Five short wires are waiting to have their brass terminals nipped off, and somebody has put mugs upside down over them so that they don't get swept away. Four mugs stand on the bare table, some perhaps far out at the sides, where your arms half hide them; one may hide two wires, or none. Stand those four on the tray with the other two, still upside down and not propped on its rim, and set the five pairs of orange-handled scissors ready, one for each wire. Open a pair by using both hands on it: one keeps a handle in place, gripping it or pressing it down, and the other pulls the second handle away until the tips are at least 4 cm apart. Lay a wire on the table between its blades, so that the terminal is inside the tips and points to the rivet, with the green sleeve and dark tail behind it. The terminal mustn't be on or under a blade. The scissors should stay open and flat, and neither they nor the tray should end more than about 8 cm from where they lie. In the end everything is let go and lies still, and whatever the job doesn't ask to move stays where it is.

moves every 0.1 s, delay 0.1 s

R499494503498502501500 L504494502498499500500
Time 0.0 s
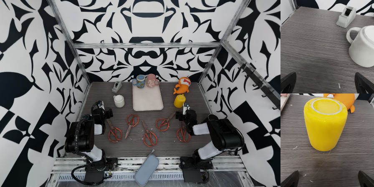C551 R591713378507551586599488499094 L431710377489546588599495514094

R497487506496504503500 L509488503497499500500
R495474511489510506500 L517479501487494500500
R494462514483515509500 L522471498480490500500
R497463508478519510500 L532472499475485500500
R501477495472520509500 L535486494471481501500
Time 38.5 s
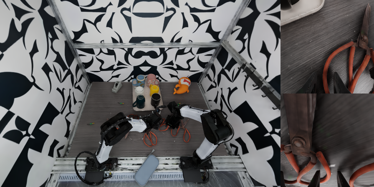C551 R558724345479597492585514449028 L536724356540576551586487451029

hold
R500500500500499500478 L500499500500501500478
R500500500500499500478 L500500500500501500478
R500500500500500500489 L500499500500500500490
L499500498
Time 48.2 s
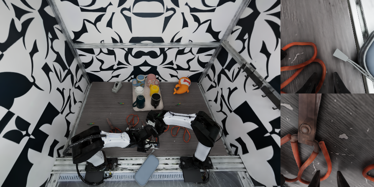C551 R531723329491599489576514563028 L519722309550586505483515403029

R498506503 L501507500
R500505502 L499507499
R501504501 L498507499
R501504501 L497507499
R501504501 L496507498
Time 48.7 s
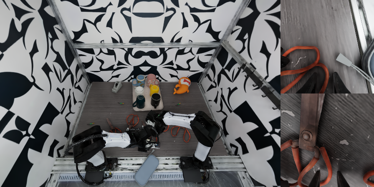C551 R530723330489599491576514563028 L520722309552585506483517403029

R501503501 L496506499
R501502501 L498503500
hold
hold
hold
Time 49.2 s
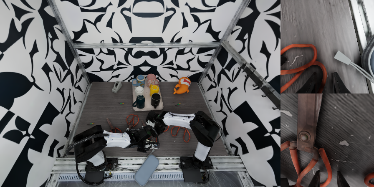C551 R530724330489599491576514563028 L519723309551586504482516403029

hold
R501500500500500500478 L499501500500499501478
R501500500500500500478 L500501500500499501478
R500500500500500500489 L499500500499499501490
L499499500
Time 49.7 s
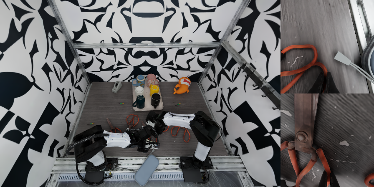C551 R530724330489599491576514563007 L519723309552585504482516403009

L494499499499504501500
L489500499500509501500
L482500499500515501500
L477500499500520501500
L470500499500525502500
